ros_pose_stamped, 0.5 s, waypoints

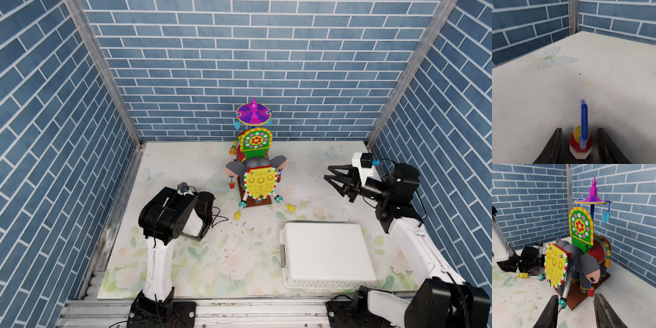R 325 -206 302, 50 86 -5, 86 -51 0, 34. L 421 306 19, 75 60 -29, 62 -78 0, 35. Camera -123 63 882, 64 -2 -77, -1 -100 1
right_pose: {position: {x: 0.3252, y: -0.2060, z: 0.3015}, orientation: {x: -0.630, y: -0.360, z: -0.597, w: 0.343}}
right_gripper: {position: 0.0344}
left_pose: {position: {x: 0.4208, y: 0.3064, z: 0.0185}, orientation: {x: -0.759, y: -0.265, z: -0.561, w: 0.197}}
left_gripper: {position: 0.0350}

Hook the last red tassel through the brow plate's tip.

right_pose: {position: {x: 0.3252, y: -0.2060, z: 0.3018}, orientation: {x: -0.630, y: -0.360, z: -0.597, w: 0.343}}
right_gripper: {position: 0.0345}
left_pose: {position: {x: 0.4212, y: 0.3063, z: 0.0195}, orientation: {x: -0.757, y: -0.266, z: -0.563, w: 0.196}}
left_gripper: {position: 0.0119}
